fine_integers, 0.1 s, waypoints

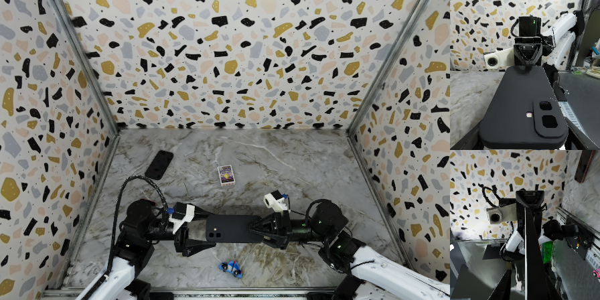R 129 -22 257, 0 100 -2, -3 -2 -100, 30. L 138 90 244, 0 -100 -2, -100 0 4, 74. Camera -138 62 889, 65 -1 -76, 0 -100 1
12949,-2180,25744,-15869,307,232,2955,13774,9008,24357,12397,-11911,11761,7417

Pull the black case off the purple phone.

12879,-4764,24816,-15889,324,248,3014,13764,9020,24346,12397,-11911,11761,6362
